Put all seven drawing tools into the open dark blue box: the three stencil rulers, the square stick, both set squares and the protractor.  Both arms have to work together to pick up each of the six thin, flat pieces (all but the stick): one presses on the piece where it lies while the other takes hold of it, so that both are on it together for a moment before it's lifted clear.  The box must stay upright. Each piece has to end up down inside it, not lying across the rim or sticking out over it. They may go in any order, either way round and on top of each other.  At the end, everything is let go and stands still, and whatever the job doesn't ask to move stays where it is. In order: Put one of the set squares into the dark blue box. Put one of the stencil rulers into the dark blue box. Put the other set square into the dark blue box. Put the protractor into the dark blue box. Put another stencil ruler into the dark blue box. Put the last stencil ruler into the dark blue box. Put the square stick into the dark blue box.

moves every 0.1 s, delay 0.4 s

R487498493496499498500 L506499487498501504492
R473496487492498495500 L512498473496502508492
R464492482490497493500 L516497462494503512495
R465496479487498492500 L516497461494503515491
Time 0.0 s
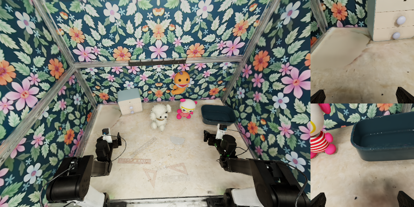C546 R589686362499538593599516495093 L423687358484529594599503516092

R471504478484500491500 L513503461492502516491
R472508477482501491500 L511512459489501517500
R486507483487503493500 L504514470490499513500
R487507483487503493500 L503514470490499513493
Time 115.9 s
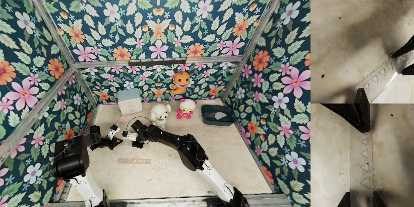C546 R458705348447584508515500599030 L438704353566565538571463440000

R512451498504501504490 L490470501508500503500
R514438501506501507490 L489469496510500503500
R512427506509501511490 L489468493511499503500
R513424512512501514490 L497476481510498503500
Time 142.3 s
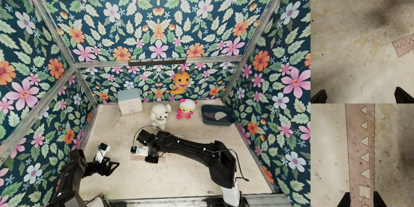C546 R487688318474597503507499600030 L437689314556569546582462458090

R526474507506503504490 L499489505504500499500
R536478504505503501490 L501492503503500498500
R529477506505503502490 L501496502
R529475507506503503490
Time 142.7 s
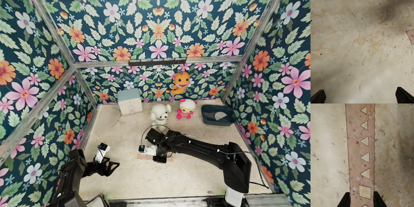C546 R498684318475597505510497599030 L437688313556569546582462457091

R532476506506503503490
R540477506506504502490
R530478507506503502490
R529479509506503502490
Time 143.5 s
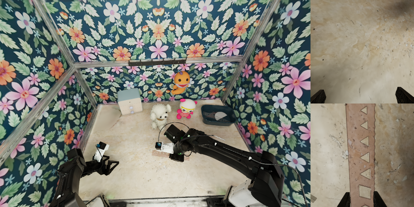C546 R521678319477597510516494599030 L437685315557566549581463455091

R531484513506501502490
R538484516506502502490
R529484513505502502490
R526484515505500503490
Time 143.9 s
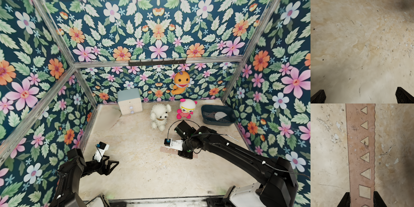C546 R532676322478597512520492598030 L437685315557566549581463455091

R527485518505500503490
R532484522506501503490
R524484518506501503490
R522484519507499503490
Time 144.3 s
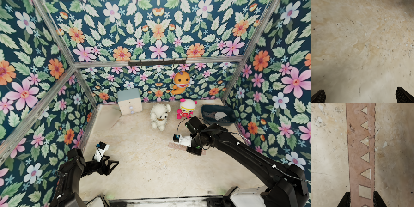C546 R544674327481597516524489596030 L437685315557566548581462456091

R523484523507499503490
R529485529507501503490
R522485527507501502490
R519485530508500502490
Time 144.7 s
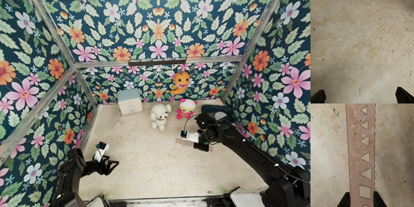C546 R554674333482597517528489595030 L437685315557566548581463455091

R520484534509499503490
R525483540511500503490
R521483536511501503490
R519484536511500502490
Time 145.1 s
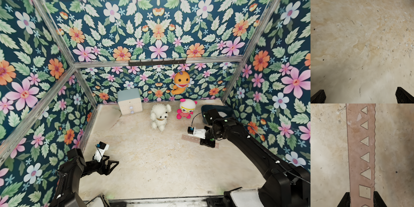C546 R564674338483597518531487594030 L437685315557566549581463455091

R521483538510500502490
R527483544511501502490
R523484538510501502490
R521485537510500501490
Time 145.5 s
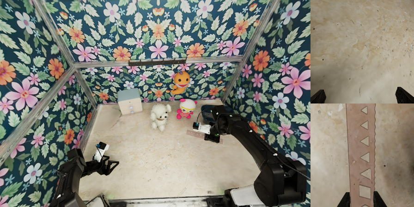C546 R572674346484596522533485593030 L437685315557566548581463456091

R522485538510500501490
R528485543510502501490
R524486537509502501490
R523486537509502501490
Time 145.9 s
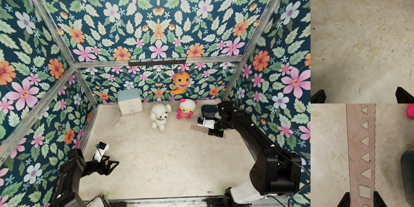C546 R580674355484596525536482592030 L437685315557566548581462456091

R523486539509501501490
R528487544509502501490
R523488536508502501490
R523489534507502501490
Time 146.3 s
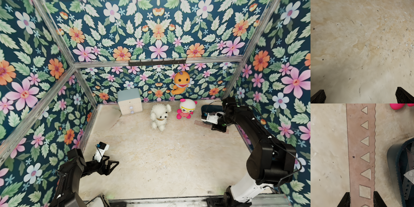C546 R588675364485595528538480590030 L437685315557566548581462456091

R524490535506502502490
R528490539506502502490
R530493540506503502490
R529494538505503502490
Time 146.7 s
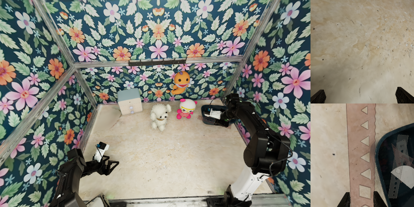C546 R595676373486594530540477589030 L437685315557566548581462456091

R526492538506502502490
R520491531506502501490
R516494525504502502490
R513497521503501502490
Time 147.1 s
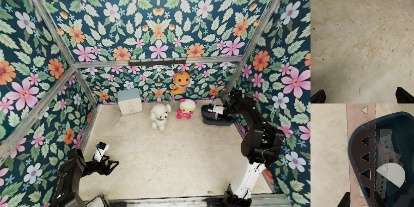C546 R604677384487594533543476587030 L437685315557566548581462456091

R513498521503501502490
R512500517503502502490
R511498514503502502490
R509495514503501502490
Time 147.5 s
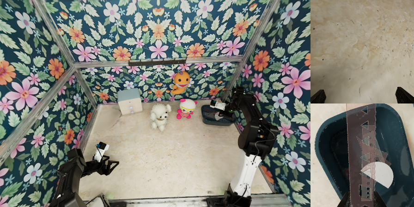C546 R610678393487593535545474585030 L437685315557566548581462456091

R509493514504501502490
R508493513504501502490
R507495511503501502490
R508495512503501502490
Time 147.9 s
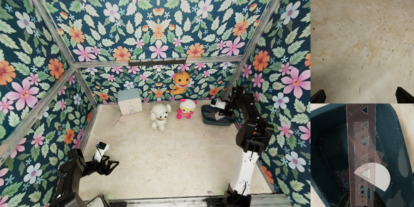C546 R613681397487593534546476585030 L437685315557566548581462456091

R506494510503501501490
R505493507503501501490
R504492504503501501490
R504490506504501501490
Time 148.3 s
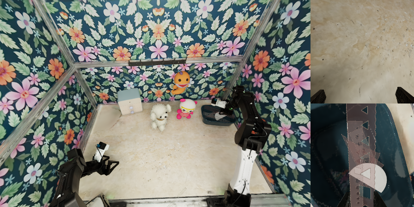C546 R614682400487593534547476585030 L437685315557566548581462456091

R504490506504501501490
R504490506504501501490
R503492506504501501490
R502496504
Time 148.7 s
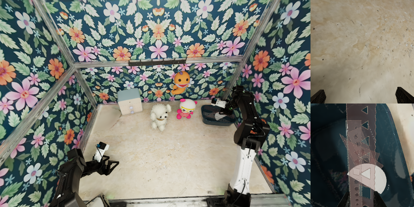C546 R615683401487593533547477585030 L437685315557566548581462456091

R500499502
R500499503
R500499502
hold
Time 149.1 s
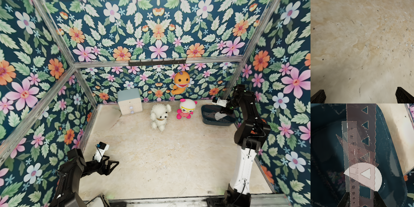C546 R616681402486592536548475584030 L437685315557566548581462456091

hold
hold
hold
hold
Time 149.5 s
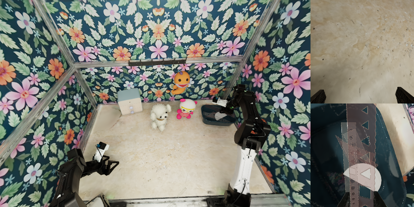C546 R616680402486592536548474584030 L437685315557566548581462456091

hold
R499515499498500501490
R499527499496500501490
R499528499496500501490
R500527501
R500525501
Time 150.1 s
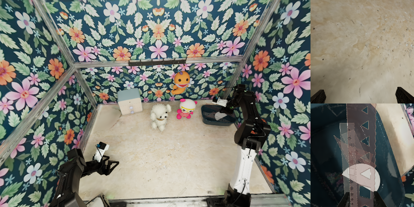C546 R616681403486592537548474584030 L437685315557566548581462456091

R500524501498500500490
R501518502
R501514503
R500514501
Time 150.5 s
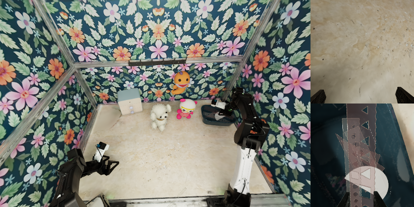C546 R616688402485593534548477585030 L437685315557566548581462456091

R500514500
R500513500
R500513500
R499514499
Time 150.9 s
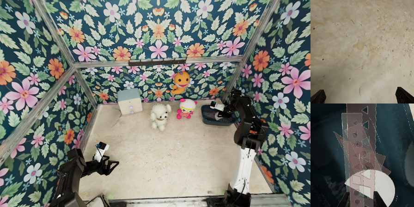C546 R616693402485593533548478585030 L437685315557566548581462456091

R500511499
R500508500499500500514
R500507499498500500511
R500506499498500500509
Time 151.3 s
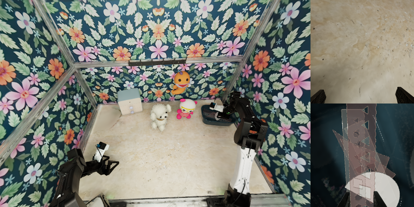C546 R616696402485593533548478585030 L437685315557566548581462456091

R500506499
R499504499
R500503499
R500502499
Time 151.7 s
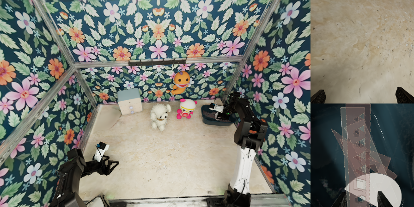C546 R616697402485593533548478585041 L437685315557566548581462456091

hold
hold
hold
hold
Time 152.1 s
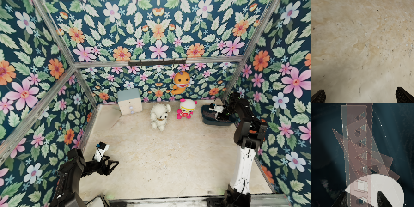C546 R616698402485593533548478585040 L437685315557566548581462456091

hold
hold
R500476500503500499500
R500453500505500498500
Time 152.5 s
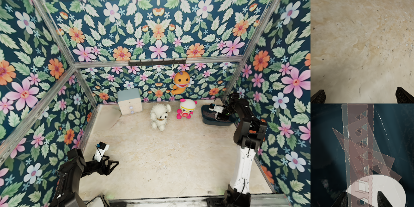C546 R616698402484593532548479585040 L437685315557566548581462456091

R496438494506499497500
R492429488507498496500
R481431473506495495500
R473436463505491494500
R467456458502489494500
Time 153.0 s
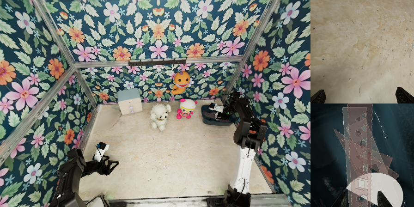C546 R616695402484593532548479585040 L437685315557566548581462456091

R466471462501488493500
R468484464500488494500
R472490465500488494500
R474490465501488494500
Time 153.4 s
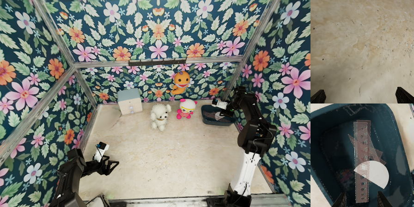C546 R612677394486592536545474585040 L437685315557566548581462456091

R474489466502488494500
R481488476503491494500
R480490477503491495500
R479494474502491495500
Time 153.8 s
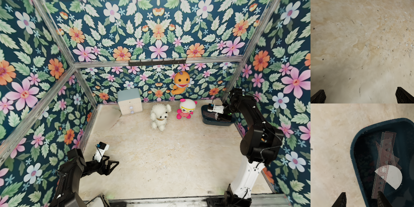C546 R601675381485594530534476591040 L437685315557566548581462456091

R475498465500490495500
R481495474502491496500
R481494474502491496500
R480497472502491496500
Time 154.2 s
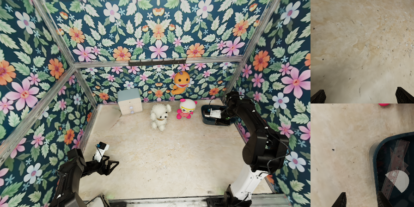C546 R594674372486595528525476594040 L437685315557566548581462456091

R476501465500490496500
R480499473501491497500
R481498474501491497500
R481501470500491497500
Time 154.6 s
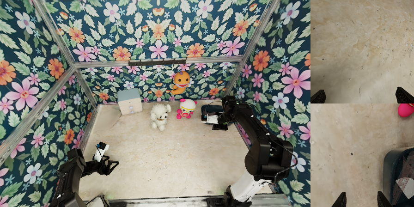C546 R588675363486596524516478596040 L437685315557566548581462456091

R476504463499490496500
R481501471500492497500
R483502470499492497500
R483504467498493497500
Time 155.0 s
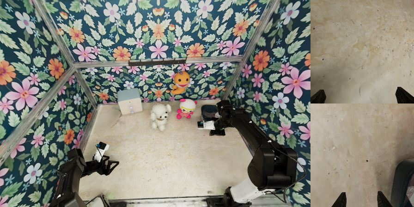C546 R581676354486597521507480598040 L437685315557566548581462456091

R480507459496492497500
R484503468498493498500
R485503468498494498500
R483505466498493498500
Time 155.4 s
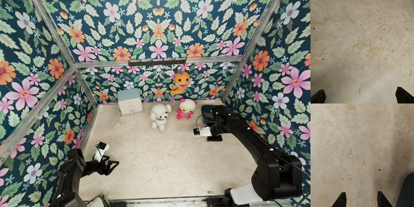C546 R574678345487598518497482598040 L437685315557566548581462456091

R479508459497492497500
R484505467498494498500
R486505468498495498500
R484506467498495498500
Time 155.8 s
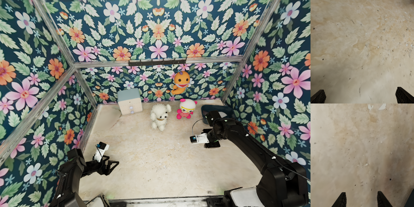C546 R568679336487598514488485598040 L437685315557566548581462456091

R480508461497493498500
R486506469498495499500
R487506470498496499500
R484507468498495499500
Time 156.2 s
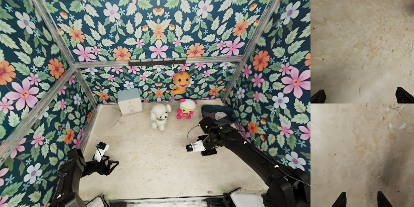C546 R561681326488599510479488597040 L437685315557566548581462456091

R479509462498492499500
R486506471499495499500
R486506474499496500500
R482507474500496501500
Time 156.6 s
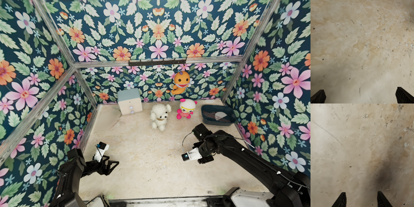C546 R554683317488599506470491595040 L437685315557566548581462456091

R476510469500493501500
R483507477500496501500
R484508478499497501500
R482510475498496500500
